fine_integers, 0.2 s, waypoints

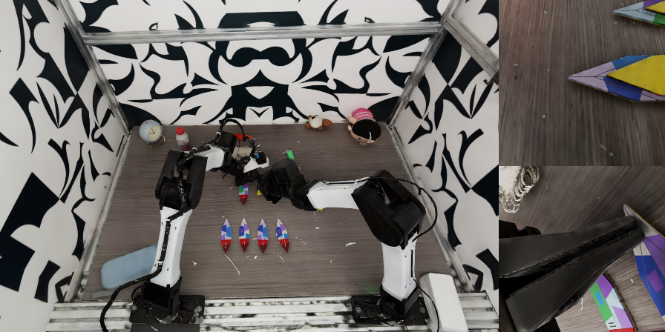R 389 51 66, 54 59 -60, -41 -43 -80, 34. L 439 46 16, 0 -78 -63, -100 -1 1, 2. Camera -148 70 882, 60 1 -80, 1 -100 -1
38901,5056,6552,-20851,8267,-4057,3414,43926,4641,1564,17000,-16749,8022,178

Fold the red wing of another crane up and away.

39905,4563,3052,-21242,8411,-3859,3358,43726,5040,1165,17357,-16835,7849,158
